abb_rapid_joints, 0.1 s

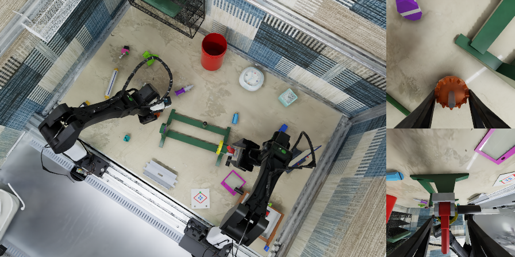R joints -1 111 91 -80 -38 74, 331 -207 136, -14 62 -77, -98 -21 1, 63. L joints -20 99 56 -32 5 20, 315 174 24, 19 -17 -97, -65 -76 0, 56. Camera 163 -126 1189, 16 9 -98, 53 -85 0
T_ROB_R: MoveAbsJ [-0.8,110.9,91.1,-80.2,-37.7,73.6], vmax, fine, tool0;
T_ROB_R: g_MoveTo 63.4;
T_ROB_L: MoveAbsJ [-20.2,98.9,55.7,-32.1,5.2,19.9], vmax, fine, tool0;
T_ROB_L: g_MoveTo 56.2;

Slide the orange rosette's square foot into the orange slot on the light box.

T_ROB_R: MoveAbsJ [-1.5,110.7,92.2,-81.1,-38.1,72.7], vmax, fine, tool0;
T_ROB_R: g_MoveTo 90.0;
T_ROB_L: g_MoveTo 15.1;
